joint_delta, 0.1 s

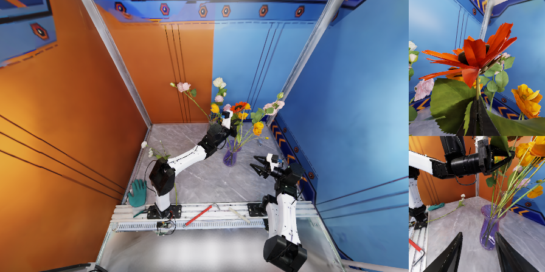R joints -27 30 19 8 -82 -1, 198 -219 252, 57 82 -1, 82 -57 1, 56. L joints -49 105 89 25 -1 -14, 377 -132 395, 66 -73 16, -75 -62 23, 3. Camera -133 59 878, 64 -1 -77, -2 -100 -1

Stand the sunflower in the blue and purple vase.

R500500500500500500499 L507480455557505491497
